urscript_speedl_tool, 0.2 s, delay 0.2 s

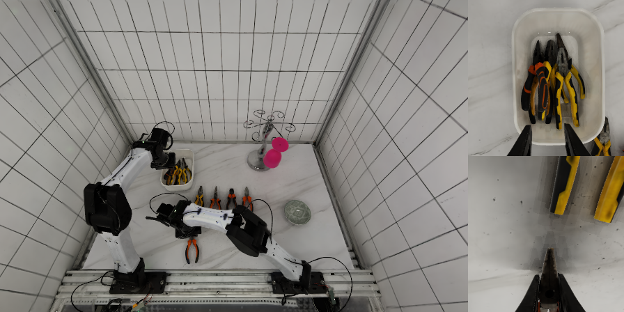R -183 872 299, -2 100 10, 99 0 16, 19. L -309 744 573, -3 92 40, 100 0 8, 31. Camera 899, 0 76 65, 100 0 0

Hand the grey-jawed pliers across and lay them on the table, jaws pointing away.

speedl(in_tool([0.001, 0.002, -0.002, 0.00, 0.00, 0.00]), a=5) # right
rq_move(254) # right
speedl(in_tool([0.000, 0.000, 0.000, 0.00, 0.00, 0.00]), a=5) # left
rq_move(168) # left
